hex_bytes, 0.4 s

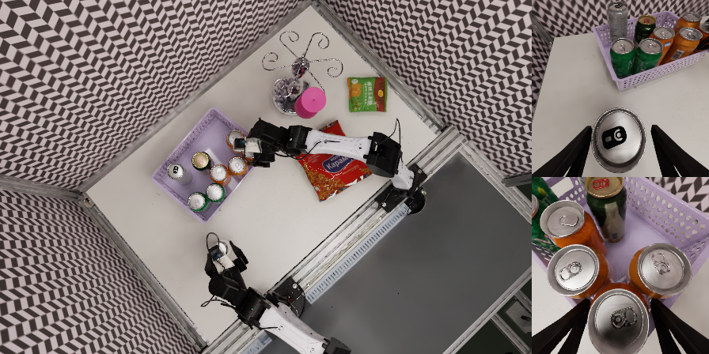R -52 1285 267, -63 78 -5, -7 0 100, 77. L -143 1249 -65, -39 62 68, 87 0 49, 74. Camera 1382, 0 99 14, 100 0 0

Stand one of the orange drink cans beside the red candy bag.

7FF7FC7F78117F780A94F8358077C27FE7F77FC1CC
